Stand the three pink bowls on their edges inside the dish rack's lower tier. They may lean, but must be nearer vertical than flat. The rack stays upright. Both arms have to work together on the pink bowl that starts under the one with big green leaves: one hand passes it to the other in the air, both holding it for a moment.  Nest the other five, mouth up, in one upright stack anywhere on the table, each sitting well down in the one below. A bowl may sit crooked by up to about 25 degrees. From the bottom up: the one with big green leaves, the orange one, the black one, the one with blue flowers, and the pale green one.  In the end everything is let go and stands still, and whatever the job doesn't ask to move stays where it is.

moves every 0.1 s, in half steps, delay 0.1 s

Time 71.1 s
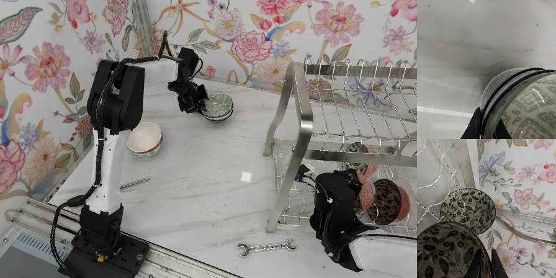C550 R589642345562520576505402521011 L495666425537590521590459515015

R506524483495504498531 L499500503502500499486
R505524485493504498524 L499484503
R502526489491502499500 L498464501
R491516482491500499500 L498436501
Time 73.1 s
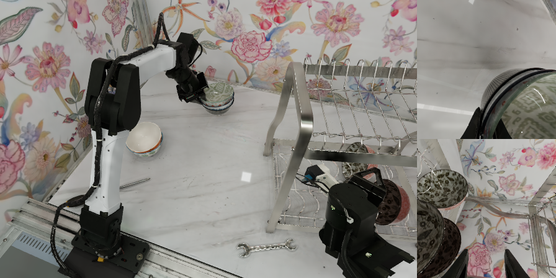C550 R590625332567511574505401511041 L495654425537590521590459515015

R501474497 L497506499
R500482500 L499506498
R499486503 L499506498
R499486503 L497506499
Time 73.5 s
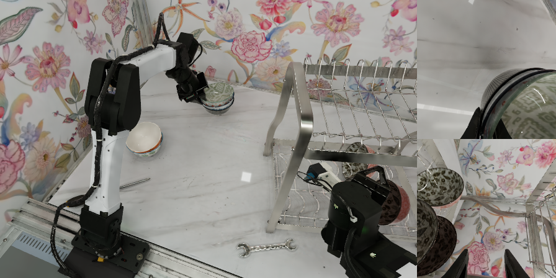C550 R590624331567511573504401511041 L495654425537590521590459515015

R499486503 L497506499
R499484503 L497506499
R499486503 L499506498
R499490503 L497504499
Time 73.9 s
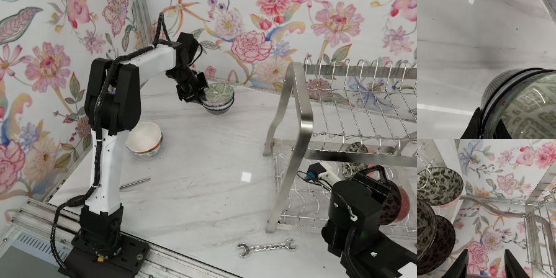C550 R590622331567511573504401511041 L495654425537590521590459515015

L497504499
L497504499
L500504500
hold
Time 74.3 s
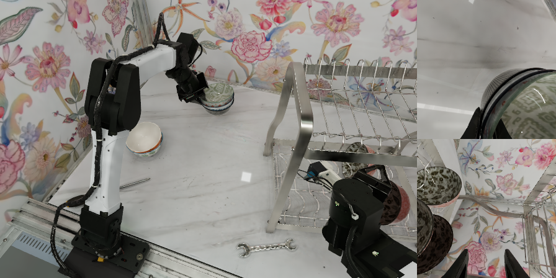C550 R590622331567511573503401512041 L495654425537591521590460515015

hold
hold
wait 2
L479490491502494499490
L460478478501488497490
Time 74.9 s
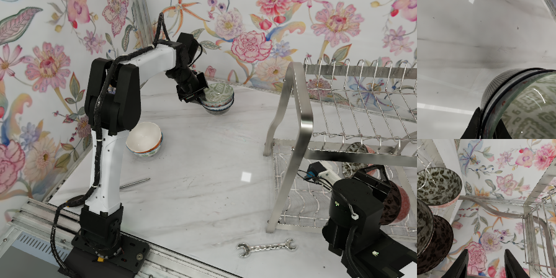C550 R590622331567511574503401512041 L495654425537591521590460515015

L441464462502482495490
L424448456502476495490
L424438462505474492490
L426442466507474491490
